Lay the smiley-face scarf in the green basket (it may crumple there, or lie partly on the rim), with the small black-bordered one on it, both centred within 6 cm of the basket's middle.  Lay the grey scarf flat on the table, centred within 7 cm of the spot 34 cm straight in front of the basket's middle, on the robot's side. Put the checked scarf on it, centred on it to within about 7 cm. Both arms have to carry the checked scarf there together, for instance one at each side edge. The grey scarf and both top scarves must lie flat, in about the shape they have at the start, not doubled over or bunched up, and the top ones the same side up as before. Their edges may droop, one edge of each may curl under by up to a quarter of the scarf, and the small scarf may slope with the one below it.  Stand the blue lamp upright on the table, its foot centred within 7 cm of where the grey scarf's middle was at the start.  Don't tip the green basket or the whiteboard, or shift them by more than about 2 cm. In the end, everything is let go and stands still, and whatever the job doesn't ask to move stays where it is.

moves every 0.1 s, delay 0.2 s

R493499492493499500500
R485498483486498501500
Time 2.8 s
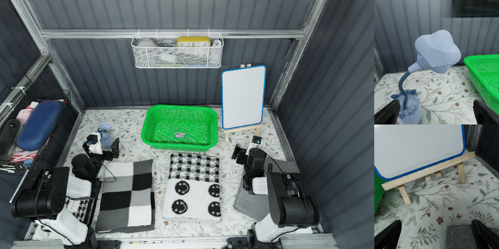C552 R572706380512539591598511482090 L412689382512503599599503488090

R479494476481497501491
R477493475479498501491
R479501471475499501490
R481511466471500500495
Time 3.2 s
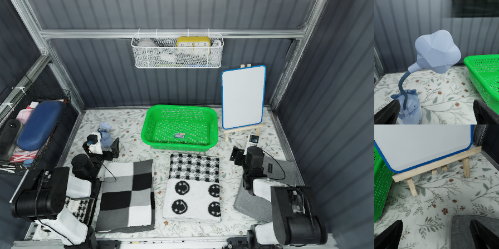C552 R565701375507548587598510486082 L412689382512503599599503488090

R482512462470500500493
R483509461471500500495
R484505461472501500493
R484503462472501499495
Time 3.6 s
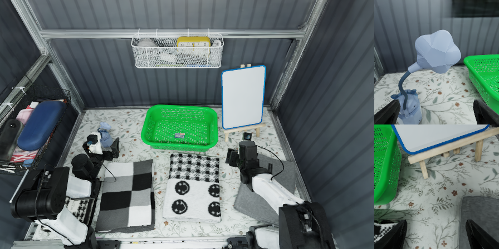C552 R557702368504568573599508488073 L412689382512503599599503488090

R483501461472500499492
R483501461473500499495
R484504460472500499493
R484505459471500499495
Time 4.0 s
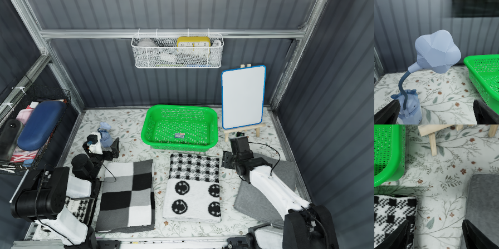C552 R550700360501583556599506490064 L412689382512503599599503488090

R483503459471500499492
R481500459472500499495
R482499460473500499493
R486499463476500499495
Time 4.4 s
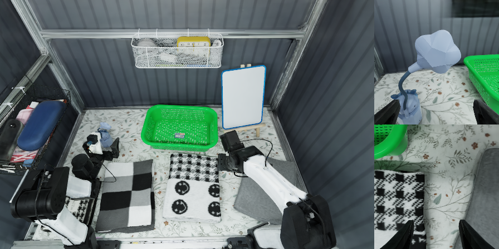C552 R543700351500594534600503491055 L412689382512503599599503488090

R490499467479500499500
R495500474484501499500
R495499478486501499495
R495498481488501499495
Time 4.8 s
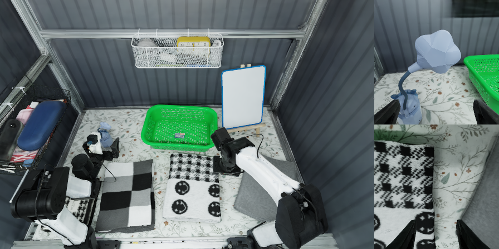C552 R538699344500599517600502492051 L412689382512503599599503488090

R494497483489500500500
R495497483490500500500
R496497484490500499500
R495497484490500499500
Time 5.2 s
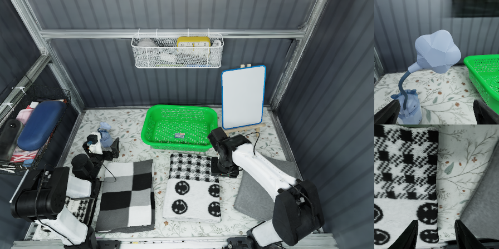C552 R536699341499600509600502492046 L412689382512503599599503488090

R495497485490499499500
R498498487492500499500
R500498489494500498500
R501498491495500498500
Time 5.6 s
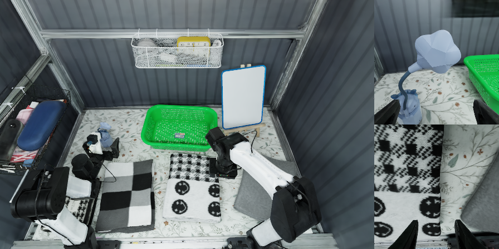C552 R534698339498600503600502493046 L412689382512503599599503488090

R501498492496500498500
R501498493496501498500
R501498494496501498500
R501499494497500499500
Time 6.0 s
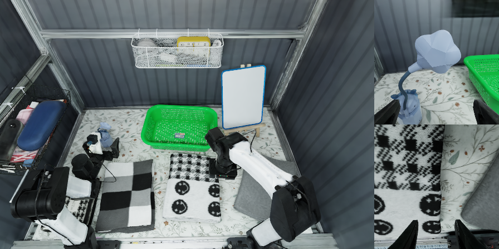C552 R534698338499600502600502493046 L412689382512503599599503488090

R501500496
R501500497
hold
hold
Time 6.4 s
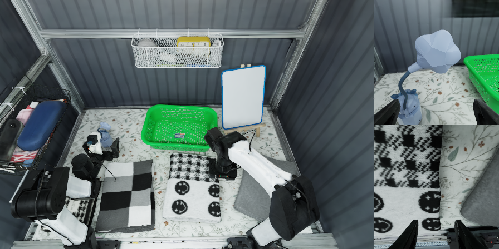C552 R535698337500600499600500493046 L412689382512503599599503488090

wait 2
R499510501
R498521501
R498532502
R497537502500501500500
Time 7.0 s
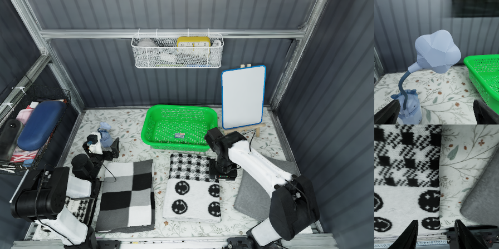C552 R535699336500600499600500493046 L412689382512503599599503488090

R496528505
R495525507
R495524507503501502500
R497526505
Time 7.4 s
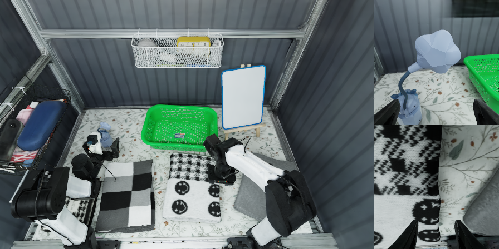C552 R534708336500600497600499493046 L412689382512503599599503488090

R497523503
R497519504
R498517504
R499518503
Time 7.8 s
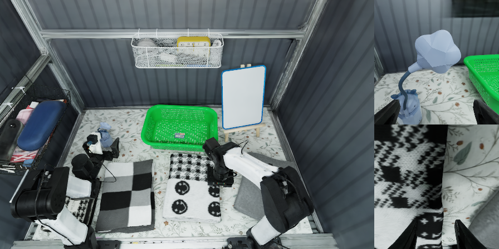C552 R534714336500600498600500492046 L412689382512503599599503488090

R499519502
R499519501
R500520501
R500519500
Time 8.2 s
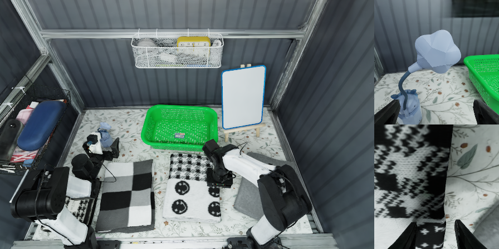C552 R534717337499600499600501492046 L412689382512503599599503488090

R500516500
R501514499499500499460
R501512498499500499460
R505512498499501497474
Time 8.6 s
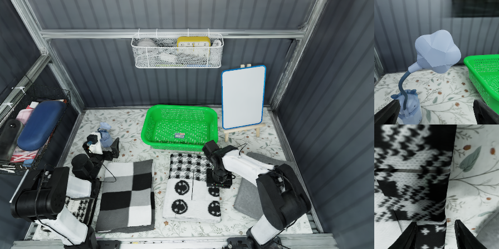C552 R532719338497600500600503493027 L412689382512503599599503488090

R504511497499501498492
R504510496498501498492
R504510496498501498492
R504509496
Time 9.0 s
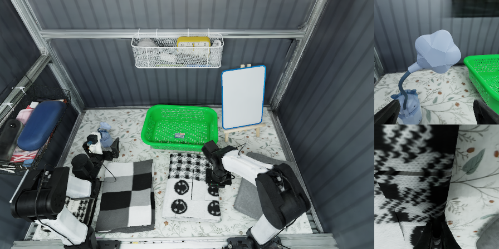C552 R533719338498600500600502493009 L412689382512503599599503488090

R504509496
R504509496
R504509496
R500500500500500500492
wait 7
R500500501500500500514
R500500501500500500511
R500500501500500500509
R498501501
R498501502
R498501502
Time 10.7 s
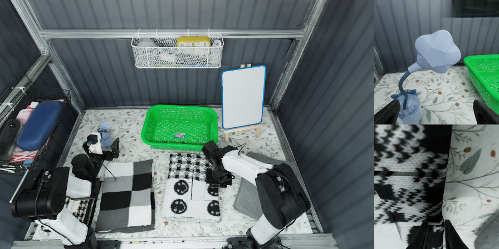C552 R533719338500600500600500493019 L412689382512503599599503488090

R498493498500500501513
R500485494500500500513
R500477492499500500521
R501471489500501500514
R501473492501501500508
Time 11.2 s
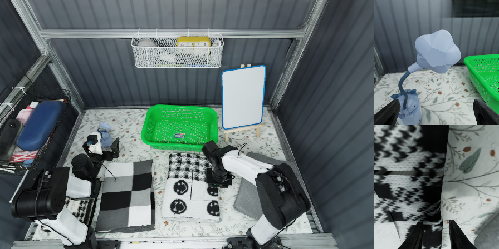C552 R533718337500600499600500493037 L412689382512503599599503488090

R503480493
R503488496
R503491497
R502491499
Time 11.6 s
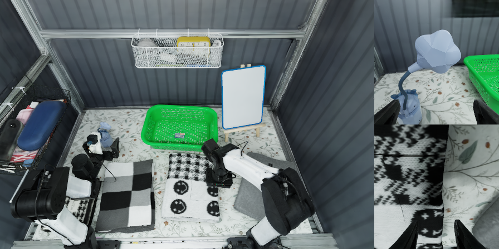C552 R533714335499600498600501492045 L412689382512503599599503488090

R502491499
R501491500
R500493501
R501496501
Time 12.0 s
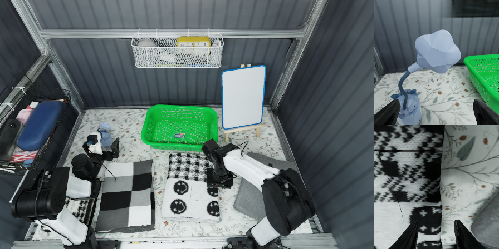C552 R533712334499600498600501492045 L412689382512503599599503488090

hold
hold
hold
hold
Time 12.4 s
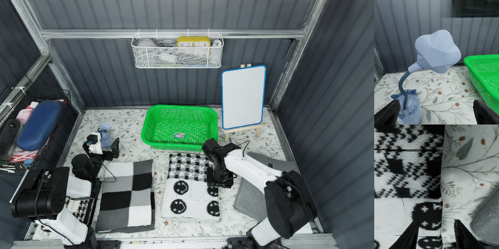C552 R533711334499600499600501492045 L412689382512503599599503488090

hold
hold
R498505501500499499500
R496510502
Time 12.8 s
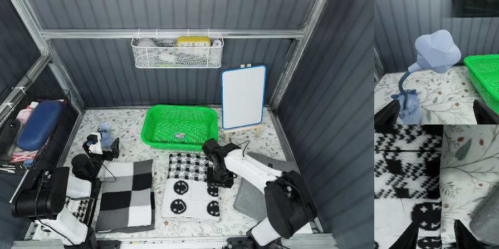C552 R533711335499600499600501492045 L412689382512503599599503488090

R495514502499498499500
R495519502
R497522501
R499523499
R500524498
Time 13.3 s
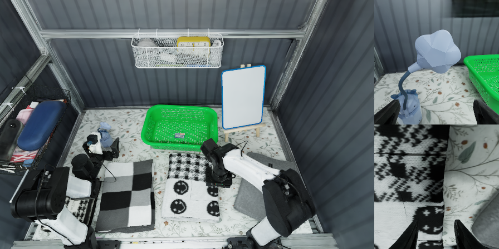C552 R532713336500600500600501493045 L412689382512503599599503488090

R500522497
R500519498
R500517498
R500516498499500499460
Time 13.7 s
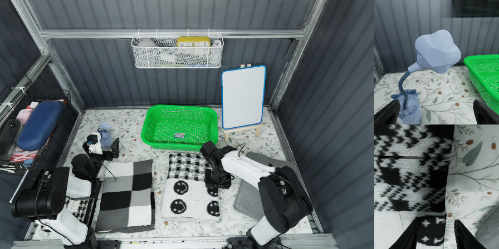C552 R532717336500600500600500493045 L412689382512503599599503488090

R501516497498500499460
R502515496497500499475
R501514495497499499492
R502513495497499499492
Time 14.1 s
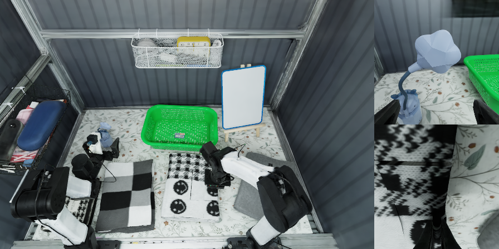C552 R532718336499600502600501493009 L412689382512503599599503488090

R502513494497499499492
R502513494497499499492
R501511495497500499492
R501510495497500499492
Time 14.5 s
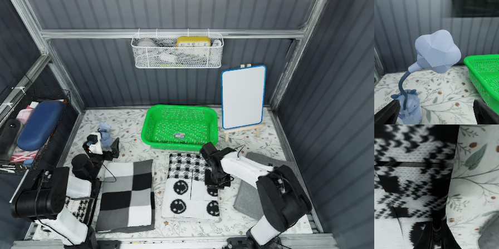C552 R532719336499600502600501493009 L412689382512503599599503488090

R502510494497500499492
R500500500500500500492
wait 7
R489487497499500503492
R478475493498500506492
R471468491498500509492
R468465490499500512492
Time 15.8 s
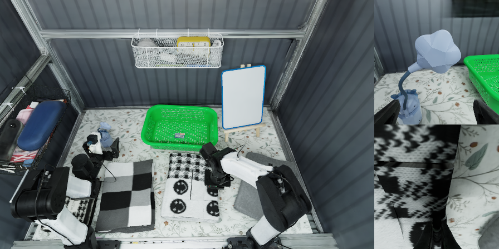C552 R531718336499600501600501493009 L412689382512503599599503488090

R469465489499501514492
R469465489499501514492
R467466490499500515492
R466466490499500515492
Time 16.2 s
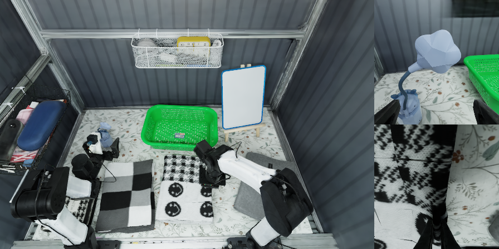C552 R523710334491600502599509494009 L412689382512503599599503488090

R465463490499500518492
R462458491500500520492
R459451492501501523492
R456447492501501524492
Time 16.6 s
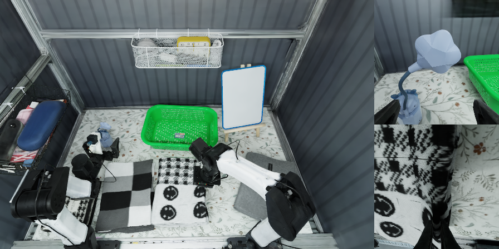C552 R514703332480598501598520493009 L412689382512503599599503488090

R454442493501503526492
R453439493501504528492
R454433495502507530492
R455427498504509531492
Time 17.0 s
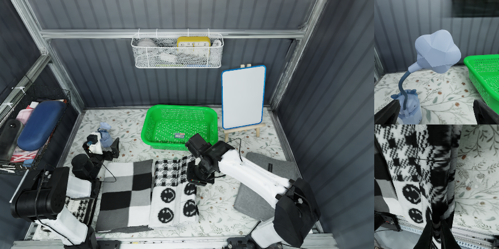C552 R504692330464593503593536491009 L412689382512503599599503488090

R460425502506512531492
R465426506507515530492
R471430509508519527492
R475431513509521526492
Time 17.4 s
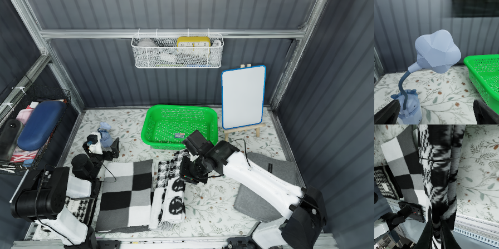C552 R495678329447584509582554482009 L412689382512503599599503488090

R478432518511523524492
R480431523512525524492
R482433528514527522492
R484433531515528520492
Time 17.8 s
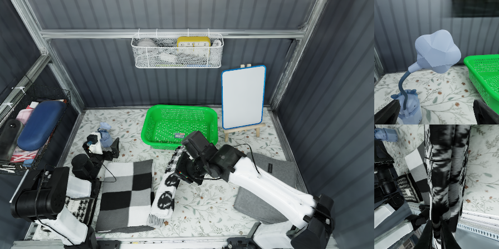C552 R491669329441578522571562468009 L412689382512503599599503488090

R486434535516529519492
R486434538516530519492
R486438540516530518492
R487442540515530517492
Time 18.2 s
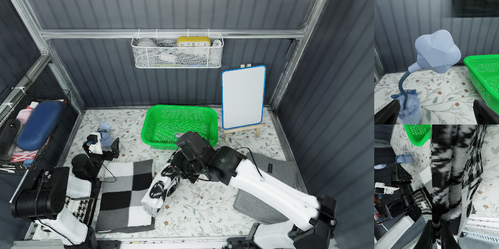C552 R489662334445574539561568458009 L412689382512503599599503488090

R489443540515531516492
R491442539515531517492
R494448531514524515492
R499456522512516513492
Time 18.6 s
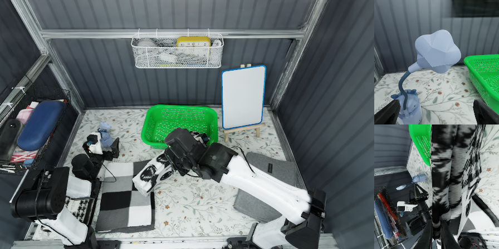C552 R485655343456567559544574449009 L412689382512503599599503488090

R501463515510510511492
R499465511509507510492
R498465510509505510492
R497465509509504510492
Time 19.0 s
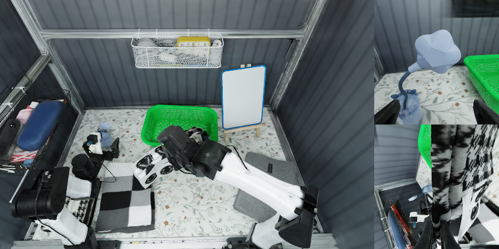C552 R486652346461565566537576447009 L412689382512503599599503488090

R496469508508503509492
R496476506507502508492
R496483503505501506492
R497489501503500504492
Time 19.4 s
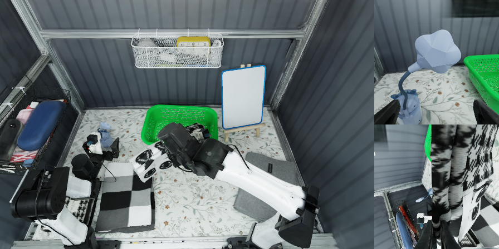C552 R486647349461559571531581450009 L412689382512503599599503488090

R499493499501499503492
R501495499
R501497499
R501497499
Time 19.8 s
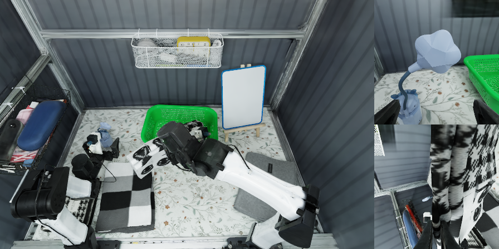C552 R485645349460556572529583452009 L412689382512503599599503488090

hold
hold
hold
R499501499
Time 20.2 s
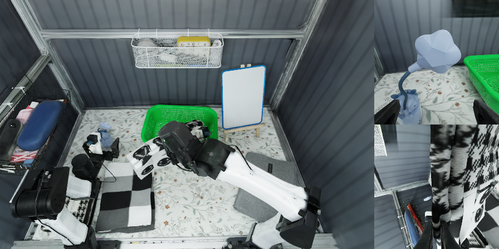C552 R485644349459555572528583452009 L412689382512503599599503488090

hold
hold
hold
hold
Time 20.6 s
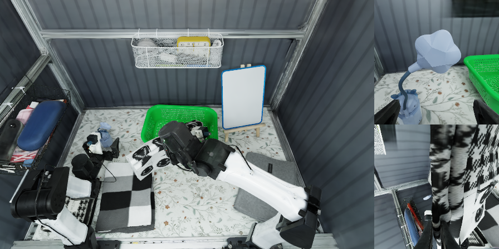C552 R484644349458556572528583452009 L412689382512503599599503488090

hold
hold
hold
hold
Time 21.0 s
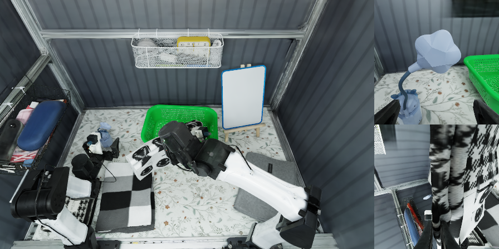C552 R484644349458556571528583452009 L412689382512503599599503488090

hold
hold
hold
hold
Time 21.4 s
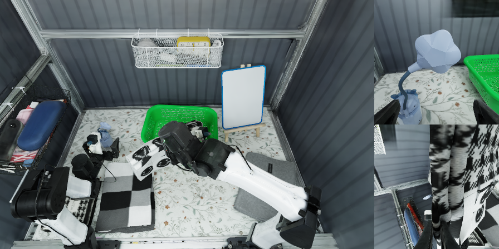C552 R484644349458556571528583452009 L412689382512503599599503488090

hold
hold
hold
hold
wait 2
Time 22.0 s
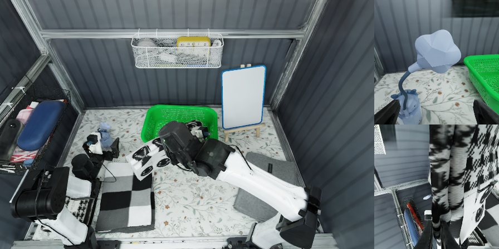C552 R484644349458556571528583452009 L412689382512503599599503488090

hold
hold
hold
hold
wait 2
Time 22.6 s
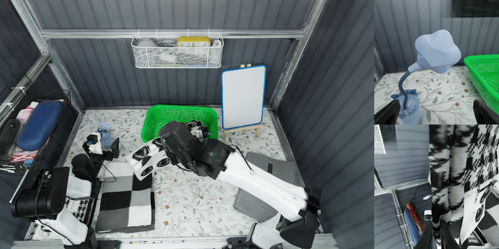C552 R484644349458556571528583452009 L412689382512503599599503488090

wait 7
R502500511501504500492
R504499523502509500492
R504498533503512500492
R504501541503515500492
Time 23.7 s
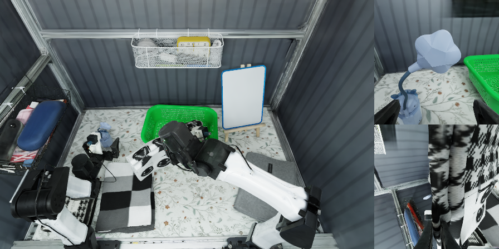C552 R485643350458555572527584452009 L412689382512503599599503488090

R502507543503516499492
R501508543503516500492
R501505543503517501492
R502502543504517502492
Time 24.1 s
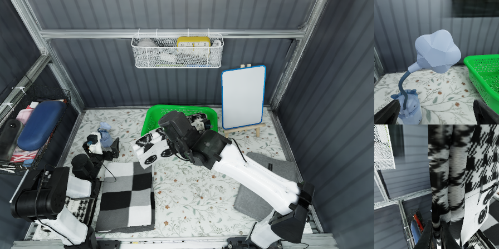C552 R487642361469553579522585452009 L412689382512503599599503488090

R503501543504518503492
R504502542504518502492
R504504542504518502492
R504506542503517501492
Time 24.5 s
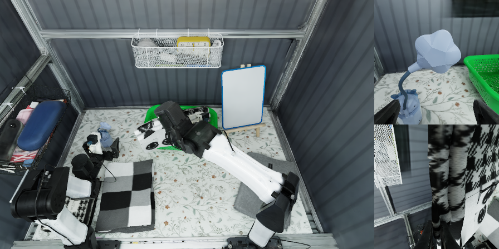C552 R488640373480550584514587452009 L412689382512503599599503488090

R505508542503517501492
R506509542503518501492
R507513541503514500492
R507517540503511499492
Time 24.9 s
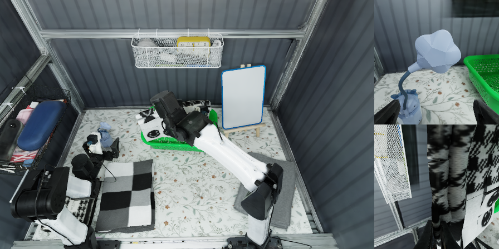C552 R488639383489546588506589455009 L412689382512503599599503488090

R506520539504507498492
R503518541506505498492
R500516542507503499492
R498518542507502499492
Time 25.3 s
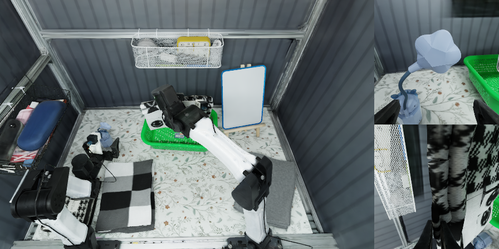C552 R491641396498542591501591458009 L412689382512503599599503488090

R497522542507501498492
R496525542506500498492
R495528540506499499492
R494532539505498499492
